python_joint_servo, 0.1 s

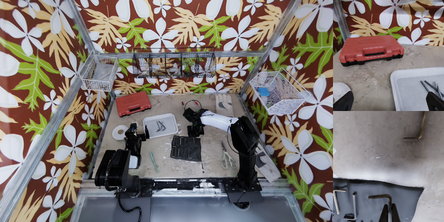R joints 36 117 86 -59 -1 38, 303 -77 44, -1 0 -100, -4 -100 0, 3. L joints -5 85 8 67 -6 -3, 345 290 125, 98 1 -18, 2 -100 3, 94. Camera -118 114 892, 61 -1 -79, -5 -100 -2
right.servo_j([0.632, 2.039, 1.498, -1.025, -0.021, 0.663])
right.gripper.move(0.003)
left.servo_j([-0.079, 1.479, 0.140, 1.171, -0.109, -0.048])
left.gripper.move(0.094)

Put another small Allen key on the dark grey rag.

right.servo_j([0.721, 1.991, 1.471, -0.995, -0.018, 0.888])
right.gripper.move(0.000)
